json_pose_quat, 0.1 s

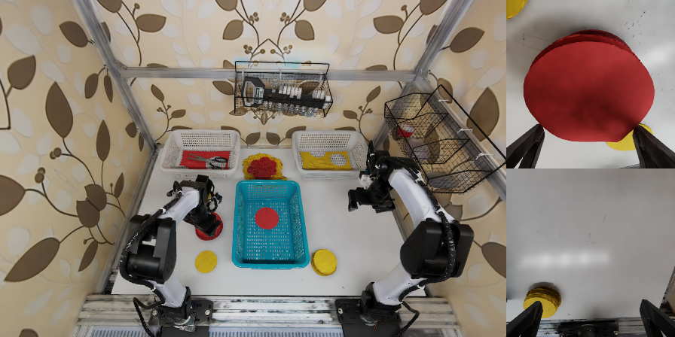R 300 -332 151, -1 0 -100, -7 -100 0, 93. L 274 261 57, -6 3 -100, -52 -85 0, 86. Camera -99 76 900, 62 -1 -79, -1 -100 0
{"right": {"position": [0.300, -0.332, 0.151], "rotation": [0.001, -0.999, 0.036, 0.006], "gripper": 0.093}, "left": {"position": [0.274, 0.261, 0.057], "rotation": [0.007, -0.962, 0.272, 0.031], "gripper": 0.086}}

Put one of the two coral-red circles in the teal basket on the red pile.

{"left": {"position": [0.275, 0.261, 0.058], "rotation": [0.007, -0.962, 0.272, 0.029], "gripper": 0.083}}
